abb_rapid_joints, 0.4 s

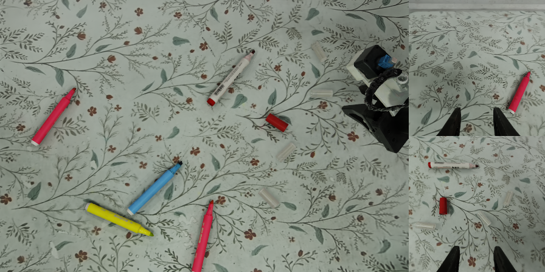R joints -10 81 47 -26 -29 -43, 338 -281 113, 54 40 -74, 64 -77 6, 36. L joints 10 84 41 2 13 8, 390 330 116, 76 -11 -63, -11 -99 4, 36. Camera 154 -6 750, 26 -5 -97, -17 -99 0
T_ROB_R: MoveAbsJ [-10.3,81.1,47.0,-25.9,-29.4,-42.9], vmax, fine, tool0;
T_ROB_R: g_MoveTo 36.0;
T_ROB_L: MoveAbsJ [10.0,83.7,40.7,1.6,13.2,8.4], vmax, fine, tool0;
T_ROB_L: g_MoveTo 36.1;

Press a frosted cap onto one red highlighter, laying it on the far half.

T_ROB_R: MoveAbsJ [-4.1,89.5,61.3,-49.4,-28.8,-62.8], vmax, fine, tool0;
T_ROB_R: g_MoveTo 35.8;
T_ROB_L: MoveAbsJ [8.0,85.1,48.6,-12.4,16.5,16.0], vmax, fine, tool0;
T_ROB_L: g_MoveTo 36.4;
